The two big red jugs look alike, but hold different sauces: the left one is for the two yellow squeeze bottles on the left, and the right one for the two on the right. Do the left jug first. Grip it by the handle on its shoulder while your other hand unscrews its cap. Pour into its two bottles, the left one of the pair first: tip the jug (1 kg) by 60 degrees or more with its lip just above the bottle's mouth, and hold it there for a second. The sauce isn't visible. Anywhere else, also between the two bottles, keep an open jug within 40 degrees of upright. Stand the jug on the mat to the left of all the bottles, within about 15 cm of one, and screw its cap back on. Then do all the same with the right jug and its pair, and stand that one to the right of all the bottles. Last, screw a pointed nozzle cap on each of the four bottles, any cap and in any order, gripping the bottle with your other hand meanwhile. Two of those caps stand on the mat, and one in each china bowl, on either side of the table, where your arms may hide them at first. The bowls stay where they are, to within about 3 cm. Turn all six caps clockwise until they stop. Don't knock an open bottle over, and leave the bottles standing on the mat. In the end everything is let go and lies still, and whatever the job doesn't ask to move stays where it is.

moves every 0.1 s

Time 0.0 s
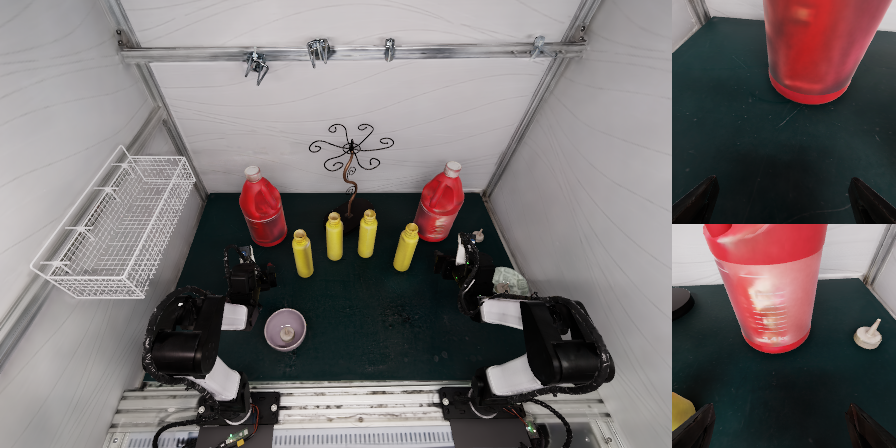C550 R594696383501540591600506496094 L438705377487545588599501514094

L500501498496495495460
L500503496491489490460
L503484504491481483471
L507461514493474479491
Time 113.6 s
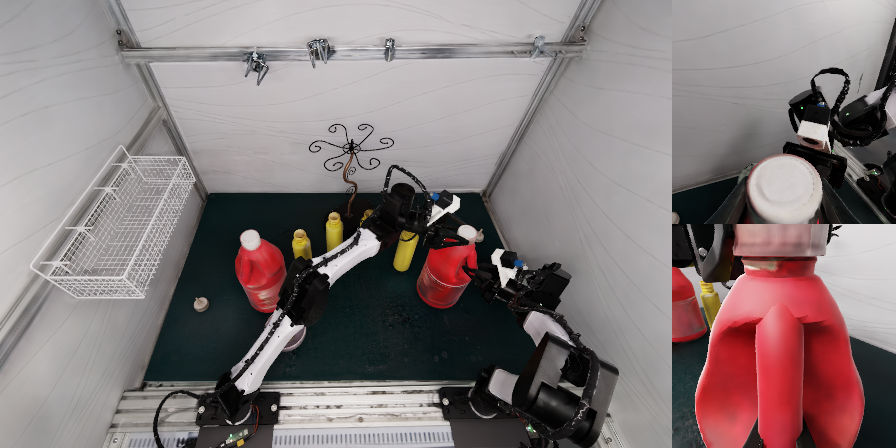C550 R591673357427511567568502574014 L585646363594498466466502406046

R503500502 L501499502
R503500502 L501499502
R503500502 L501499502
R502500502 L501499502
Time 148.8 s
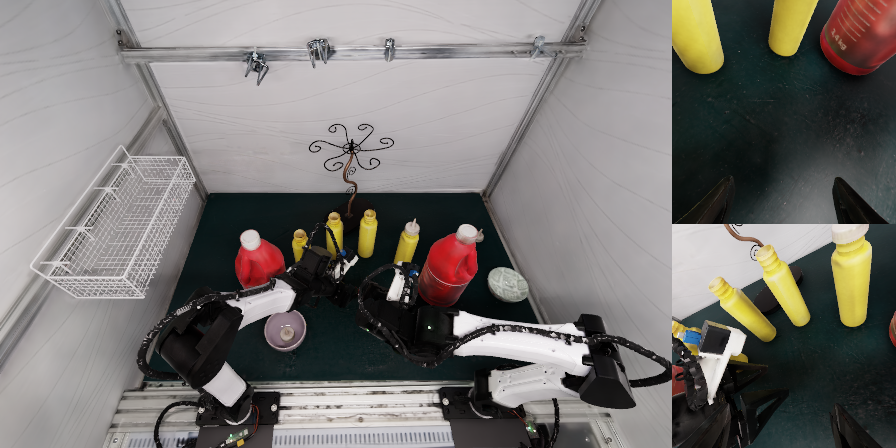C550 R529670341487548587590543490072 L512698355565568534562479425071

R466519549520494494500 L419507442475485533500
R466512548521493495500 L417502441476485534500
R467508547522492496500 L417495443477484534500
R468506546523492496500 L418492445479485533500
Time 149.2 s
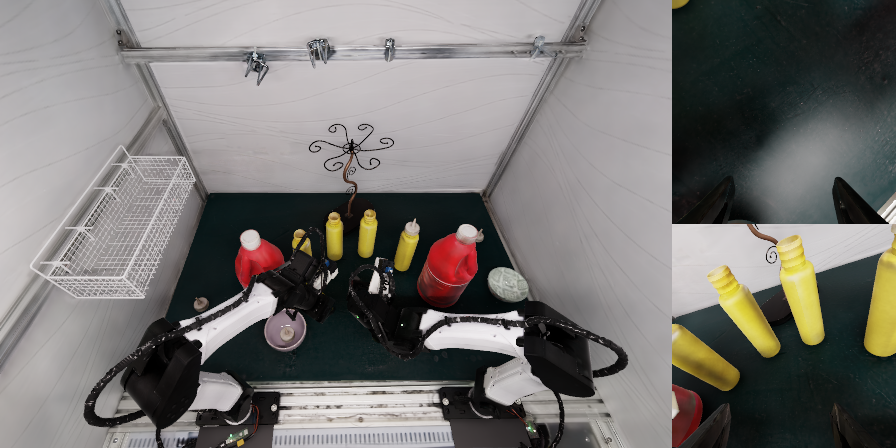C550 R523680353486538592594534500072 L494697342541587526575484436071

R468506544523490495500 L418493446480486533500
R467506542524489494500 L424504454481489530500
R468504541525487494500 L431512464483492527500
R469505541527486493500 L452518476488495518500
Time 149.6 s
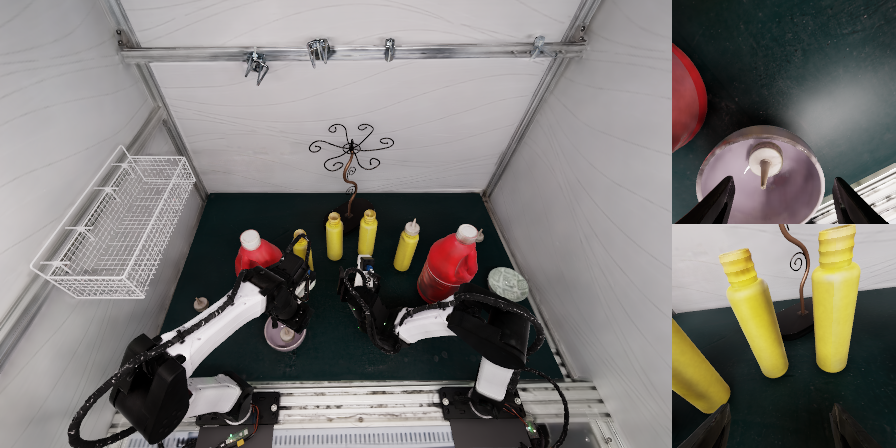C550 R515691367481522596597519515072 L474697331513598513585496448071

R470507542529486491500 L470521483492497511500
R470507546527487492500 L483519485494500507500
R469504548524488494500 L488512489496500505500
R476493541518492499500 L490505494499500504500
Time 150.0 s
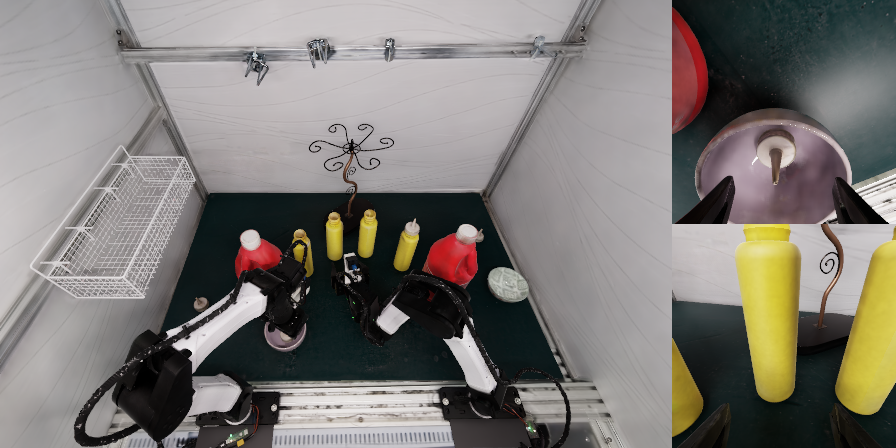C550 R509702379474510596597503526072 L470701328508599508586497449071

R484489533511496502500 L491503494499500503500
R489489518507497503500 L490504493499500504500
R492493509504498503500 L490504492498500503500
R495500504502498501500 L491503493498500503500
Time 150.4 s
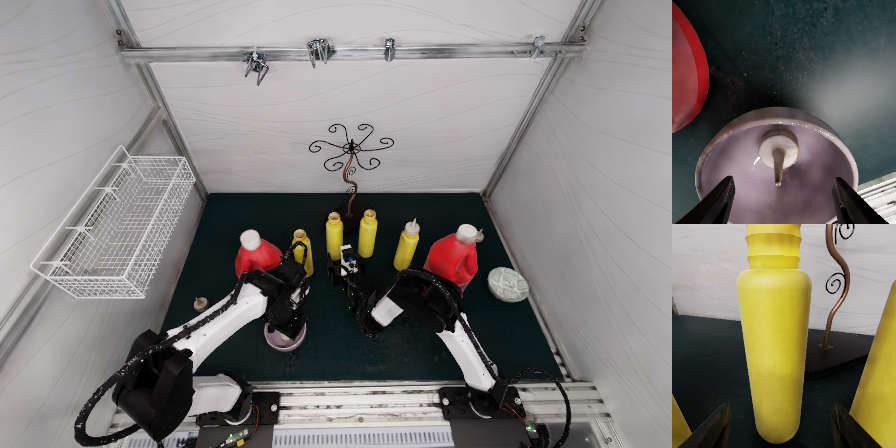C550 R506699387472502596596502528072 L469702328506599508586499449071

R496503503 L494500495
R496503504 L497498497
R496503504 L498498497
R497502503 L499499498
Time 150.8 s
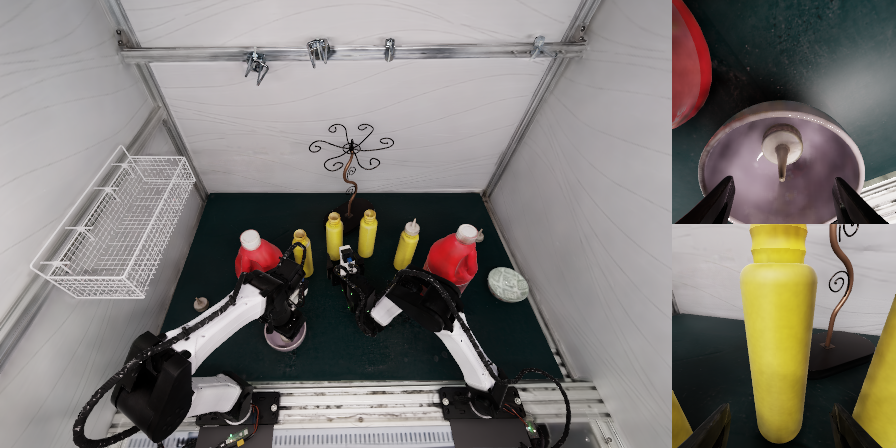C550 R505700387471502596596501529072 L468702327505600508586499449071

R499500502
R500497502
R500497502
hold
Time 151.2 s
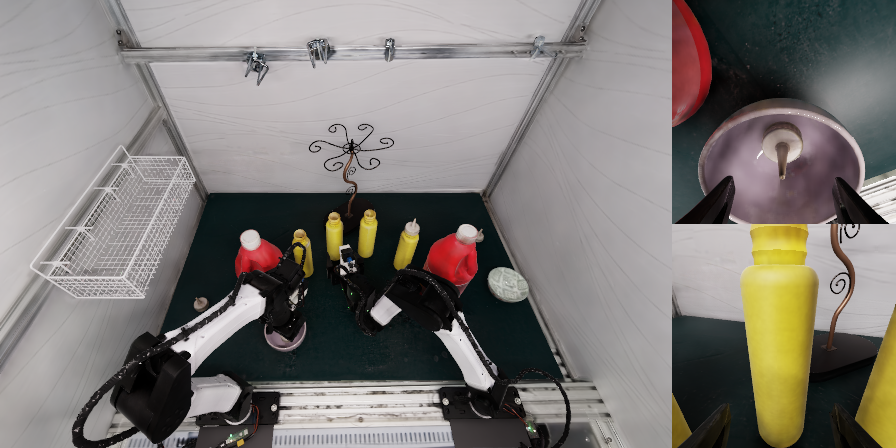C550 R505699388471500596596502529072 L468702327505600507586499449071

hold
hold
hold
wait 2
R497503508 L501509503502500499478
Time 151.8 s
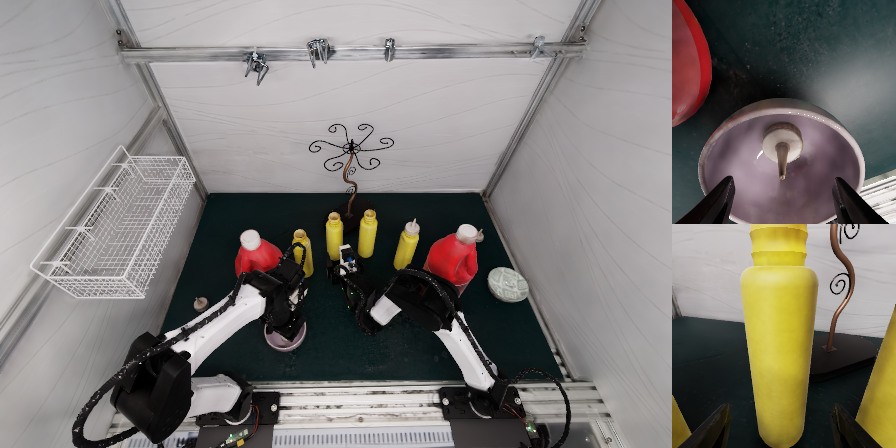C550 R505699388471500596596502529072 L468702327505600507586499449066

R494505517499499498500 L502518506503501498478
R492504522 L501524505503501499488
R493505522498499498500 L501524506503500499500
R493505518498499498500 L502521506
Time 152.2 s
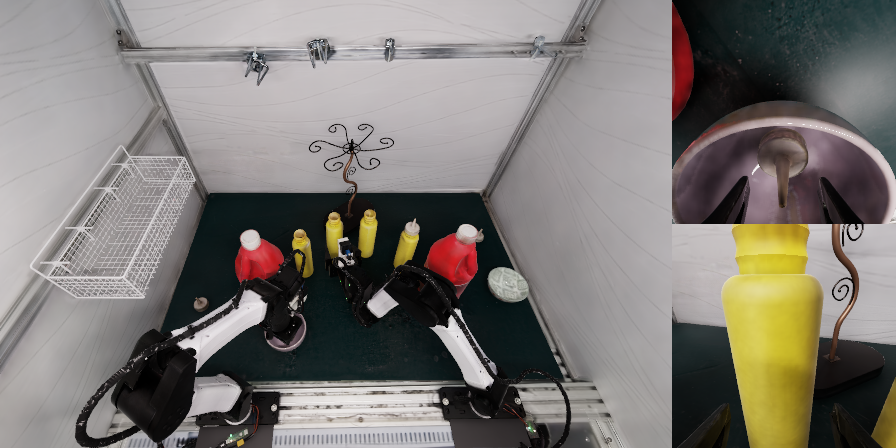C550 R503698395471498596596503529072 L467709326505600507586500449050

R493507515498499497500 L502519505502500499500
R495507511498499497500 L501514505501500500500
R496506508498500498500 L501511504
R497506504498500498500 L501507503
